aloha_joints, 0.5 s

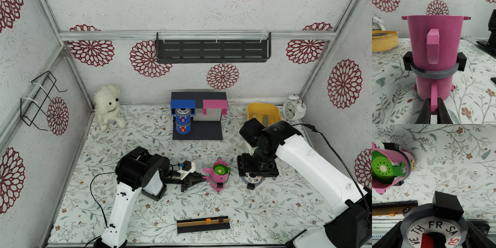R joints 28 87 83 -87 -1 30, 231 -174 193, 5 2 -100, -3 -100 -2, 77. L joints -27 138 44 82 64 7, 292 -14 37, -4 -100 -7, -100 4 2, 7. Camera -124 62 897, 64 -1 -77, -2 -100 0
[-0.474, 2.403, 0.776, 1.436, 1.126, 0.126, 0.07, 0.484, 1.526, 1.449, -1.517, -0.011, 0.530, 0.81]

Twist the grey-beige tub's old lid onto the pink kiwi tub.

[-0.474, 2.403, 0.776, 1.436, 1.126, 0.126, 0.00, 0.588, 1.758, 1.733, -1.542, -0.018, -0.279, 0.39]
